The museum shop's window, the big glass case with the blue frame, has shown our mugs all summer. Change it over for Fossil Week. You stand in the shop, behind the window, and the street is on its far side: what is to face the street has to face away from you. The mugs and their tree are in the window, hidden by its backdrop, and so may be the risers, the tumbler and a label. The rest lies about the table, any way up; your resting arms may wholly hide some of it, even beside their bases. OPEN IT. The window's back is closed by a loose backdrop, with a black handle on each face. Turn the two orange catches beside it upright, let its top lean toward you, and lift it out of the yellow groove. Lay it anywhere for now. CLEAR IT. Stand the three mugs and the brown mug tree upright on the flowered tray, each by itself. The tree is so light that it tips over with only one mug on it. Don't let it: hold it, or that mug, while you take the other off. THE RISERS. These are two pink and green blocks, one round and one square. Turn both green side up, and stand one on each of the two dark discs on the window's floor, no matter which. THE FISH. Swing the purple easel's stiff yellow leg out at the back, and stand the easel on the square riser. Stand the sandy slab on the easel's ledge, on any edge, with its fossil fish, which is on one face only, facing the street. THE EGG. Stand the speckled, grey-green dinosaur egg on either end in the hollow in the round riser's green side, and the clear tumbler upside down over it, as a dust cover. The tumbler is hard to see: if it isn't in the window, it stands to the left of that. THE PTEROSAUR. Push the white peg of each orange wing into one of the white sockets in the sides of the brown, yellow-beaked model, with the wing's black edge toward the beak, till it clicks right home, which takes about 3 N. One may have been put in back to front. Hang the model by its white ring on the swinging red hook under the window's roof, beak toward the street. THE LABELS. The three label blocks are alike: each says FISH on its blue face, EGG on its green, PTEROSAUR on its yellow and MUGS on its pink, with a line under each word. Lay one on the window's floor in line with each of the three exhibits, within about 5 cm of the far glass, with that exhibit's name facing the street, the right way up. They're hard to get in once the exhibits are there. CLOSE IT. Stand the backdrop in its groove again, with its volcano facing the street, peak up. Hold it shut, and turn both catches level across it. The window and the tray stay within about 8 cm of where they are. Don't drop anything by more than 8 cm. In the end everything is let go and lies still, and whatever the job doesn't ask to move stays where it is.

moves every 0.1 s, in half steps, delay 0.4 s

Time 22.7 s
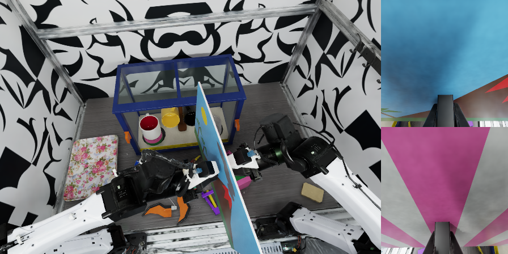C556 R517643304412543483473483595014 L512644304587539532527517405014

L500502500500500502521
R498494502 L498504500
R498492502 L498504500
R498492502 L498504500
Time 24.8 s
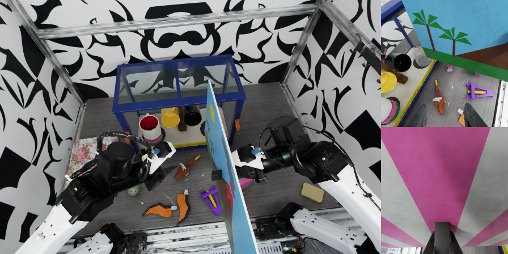C556 R522642304412547493491497600014 L475649320564553555559512420040

R573528542466578477490 L385564524472456500500
R576530545470580477490 L419556511476470498500
R580532549472580477490 L444548501480480496500
R586532552474582478490 L477536492486492495500
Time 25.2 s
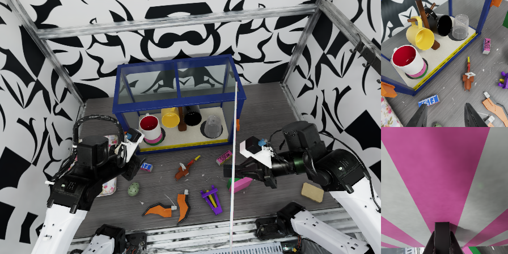C556 R531645307418556512524516596014 L449657330538563568584507447040

R590528552478582478490 L495526488490500495500
R594526550480582478490 L505520486492504495500
R598524547482582478490 L507520487492504495500
R602522545484584479490 L507520487492504497500
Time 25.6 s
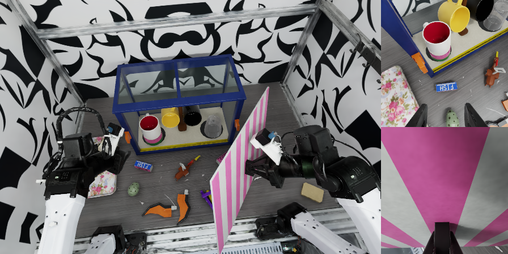C556 R540649313431565531558526577014 L436663334526569567592503462040

R607522541486584479490 L507520487492502497500
R611520540488584479490 L505518488494502497500
R615516538488586477490 L505512490
R615514534488586477490 L503504494
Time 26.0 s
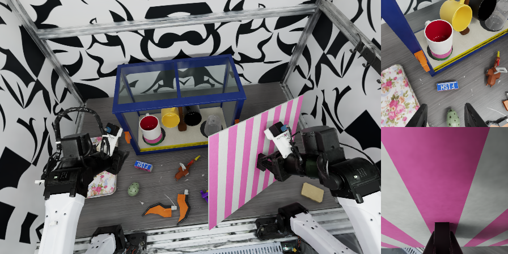C556 R552653320451574545584528546014 L436663334527569567592502461040

R618512530488586477490
R622510527490588477490
R624506523490588477490
R623504521492588475490
